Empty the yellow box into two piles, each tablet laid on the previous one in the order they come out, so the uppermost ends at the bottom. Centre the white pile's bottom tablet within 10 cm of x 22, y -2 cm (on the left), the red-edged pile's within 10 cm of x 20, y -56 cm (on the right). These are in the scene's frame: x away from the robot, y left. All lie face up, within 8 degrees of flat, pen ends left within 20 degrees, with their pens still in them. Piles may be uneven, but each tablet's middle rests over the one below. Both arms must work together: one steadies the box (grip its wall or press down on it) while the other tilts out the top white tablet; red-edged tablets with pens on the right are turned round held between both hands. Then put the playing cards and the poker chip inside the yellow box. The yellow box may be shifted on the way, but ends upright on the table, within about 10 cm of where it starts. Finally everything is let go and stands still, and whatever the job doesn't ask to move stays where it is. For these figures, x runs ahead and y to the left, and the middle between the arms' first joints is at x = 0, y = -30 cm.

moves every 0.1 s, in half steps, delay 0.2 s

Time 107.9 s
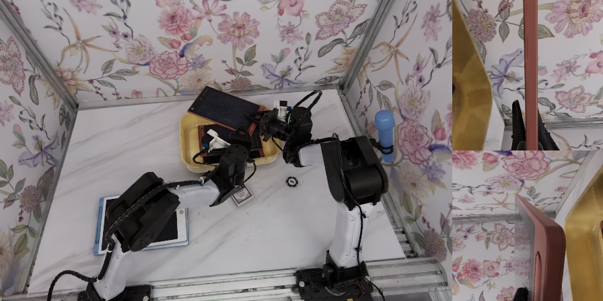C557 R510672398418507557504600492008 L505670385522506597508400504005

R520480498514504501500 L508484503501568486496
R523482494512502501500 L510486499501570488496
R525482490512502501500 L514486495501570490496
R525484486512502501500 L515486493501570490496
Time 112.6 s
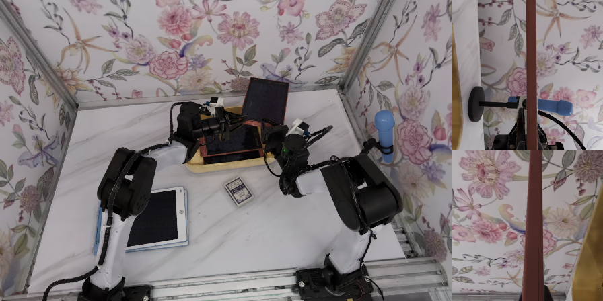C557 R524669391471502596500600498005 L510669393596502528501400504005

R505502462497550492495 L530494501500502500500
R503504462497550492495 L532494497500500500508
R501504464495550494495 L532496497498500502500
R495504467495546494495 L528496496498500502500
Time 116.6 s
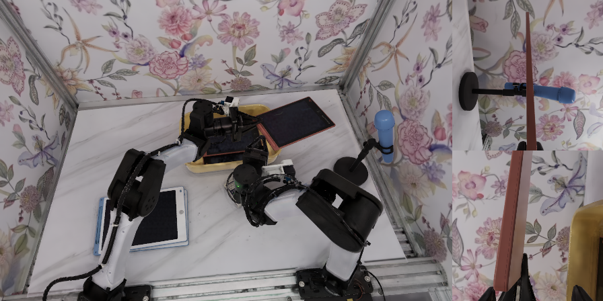C557 R521669368528503596506600495049 L521667389598501518501400504005

R483452483482470480500
R487460487482474478500
R487446491480472476500
R486444497476470470500
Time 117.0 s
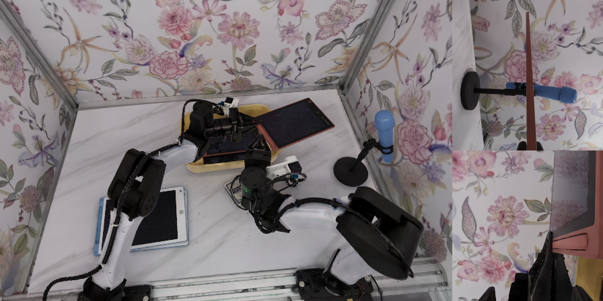C557 R519657362512505599508600494049 L520668389598502518501400504005

R488456499476474472500
R498464502478474472500 L503508470498504504496
R501482508476476470500 L505516440497508508496
R503488510477474468500 L505516416495510512496
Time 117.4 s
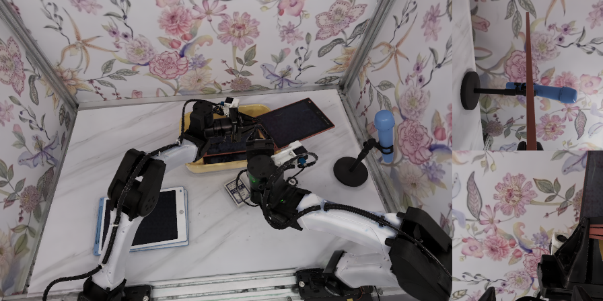C557 R517646361500511599516598489049 L520669388598502518502400504005

R501488506482480476500 L510480431503510506496
R503488508484478479500 L514452427508512503496
R507490513484478479500 L513448423510514503496
R510486519484476477500 L508468408505514506496
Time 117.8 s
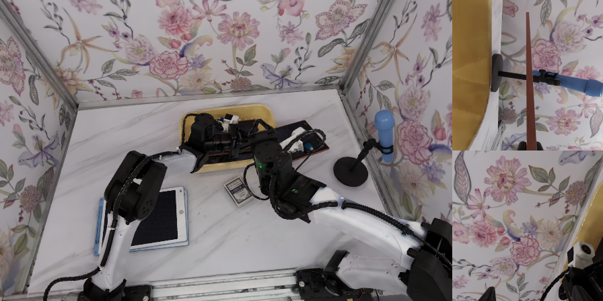C557 R518644363491521597529594483049 L520678378598511514509401511005

R507482511489480483500 L508476428503512506496
R505484510489478483500 L510484427501512506496
R507488513489476483500 L509488422501512508496
R512484519488476481500 L506494408499514510496
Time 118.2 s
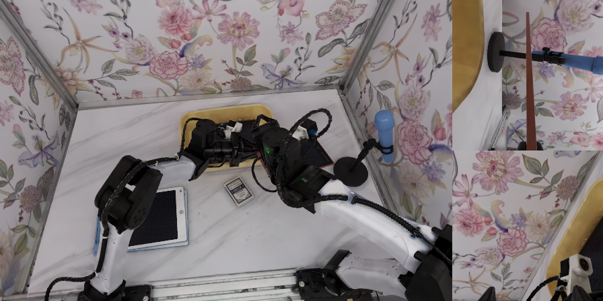C557 R519644366484529594540589479049 L521678367599515509514401510005

R507484515491480485500 L508484430501512508496
R505490514489478485500 L510484431503512506496
R504500518488476481500 L508492428503510508496
R512502527486476479500 L506502412501512510496
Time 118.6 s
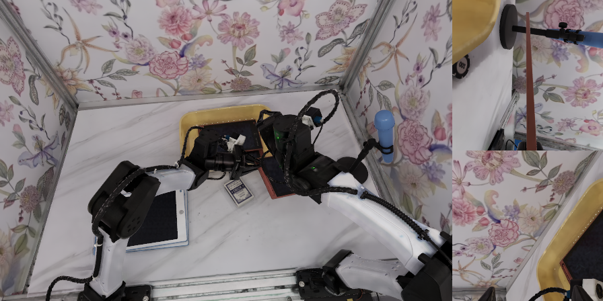C557 R522642369479534591547586479049 L522681356598520503519403511005

R506500519489480483500 L506496432501510508496
R504502518489478483500 L508498432501510508496
R506504519490476481500 L506502432501508510496
R512502529488474479500 L503510420501510512496
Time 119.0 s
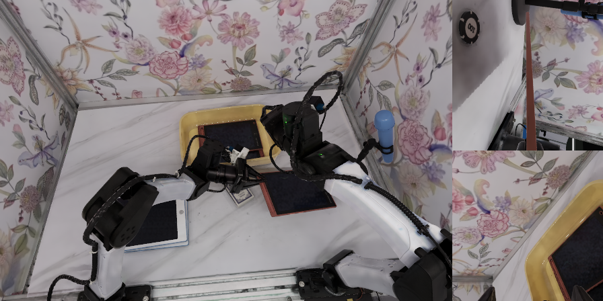C557 R524643372473543586557579479049 L523684343597525496526404510005

R508500521491480483500 L505502436501508508496
R506502521492478481500 L506518448501508506496
R510506523490476479500 L503534460502504504496
R515504531490474477500 L501548462502504504496
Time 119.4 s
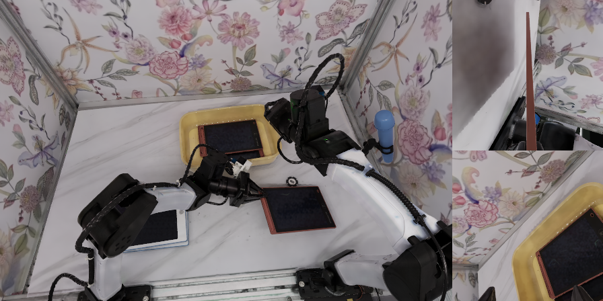C557 R527644376469550581566573480049 L524689333595531491532406510005

R523506538486472473500 L504534474
R521510538485466469500 L507518487
R522512542483462464500 L506508495
R525518540481460462500 L504506496
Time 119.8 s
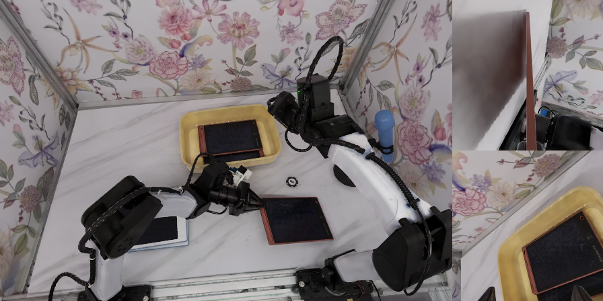C557 R530644382467557575574565484049 L523693329594532490533406509005

R527524536481460460500 L502506496
R527526534482460458500 L502508496
R527526530481462460500 L502508496
R526526524483466462500 L502506496
